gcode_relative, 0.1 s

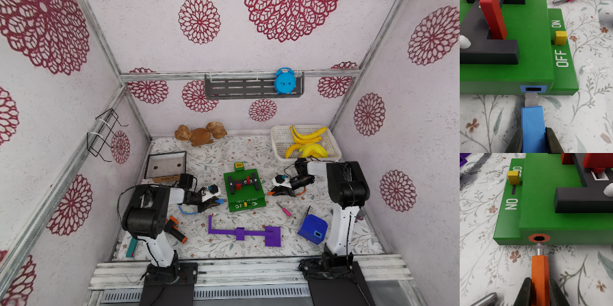R 329 -153 29, -11 81 -57, 99 13 0, 15. L 288 134 30, 11 -81 -58, -99 -14 1, 22. Camera -121 67 881, 64 -1 -77, -3 -100 -2

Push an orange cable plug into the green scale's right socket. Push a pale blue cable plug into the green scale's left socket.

T1 G91 G1 X0.0 Y0.0 Z0.0 A0.0 B0.0 C0.0 S0.0
T2 G91 G1 X0.0 Y0.0 Z0.0 A0.0 B0.0 C0.0 S0.0
